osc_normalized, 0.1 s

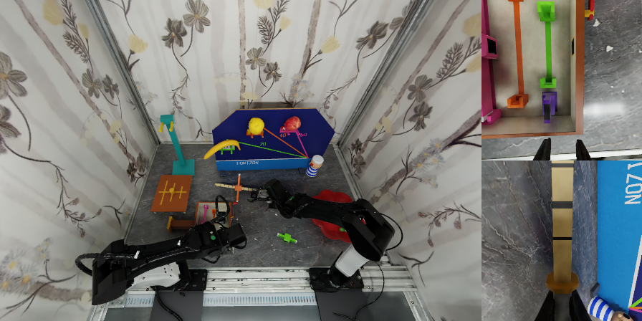R 349 -87 81, 69 4 -72, 72 -12 68, 14. L 115 143 84, 29 -7 -96, -5 -100 6, 24. Camera -119 86 912, 63 -2 -78, -1 -100 1

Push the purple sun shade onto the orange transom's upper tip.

[0.000, 0.000, 0.000, 0.000, 0.000, 0.000, 1.00, -0.001, 0.001, 0.002, 0.000, 0.000, 0.000, 0.49]
